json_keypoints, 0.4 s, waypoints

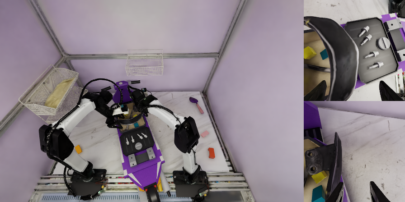R 392 -42 199, 64 -8 -76, 6 -99 15, 40. L 260 114 198, -10 -60 -79, -99 -5 16, 75. Camera -142 -89 869, 65 2 -76, 2 -100 -1
{"right": {"points": [314.8, -32.9, 290.5, 389.6, -12.4, 194.2, 393.4, -71.7, 203.3]}, "left": {"points": [272.7, 185.5, 293.7, 213.4, 111.3, 206.2, 307.3, 116.1, 190.5]}}

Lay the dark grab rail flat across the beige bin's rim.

{"right": {"points": [318.7, -70.0, 317.1, 396.9, -46.6, 224.2, 399.3, -106.4, 230.6]}, "left": {"points": [317.4, 196.4, 266.9, 239.0, 106.6, 217.1, 324.0, 107.7, 173.2]}}
